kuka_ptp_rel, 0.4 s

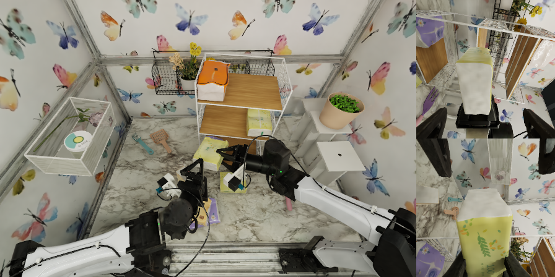R joints 36 79 50 19 -34 -89, 289 18 277, 34 93 -13, 16 8 98, 34. L joints -73 50 38 2 -51 -107, 215 82 297, 93 -34 -10, 14 10 98, 89. Camera -51 62 797, 63 0 -78, -1 -100 0

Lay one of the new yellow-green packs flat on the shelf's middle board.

R: GRIP(18.6)
L: PTP_REL {A1 7.86, A2 5.41, A3 -1.02, A4 9.29, A5 7.92, A6 2.51}
L: GRIP(85.8)
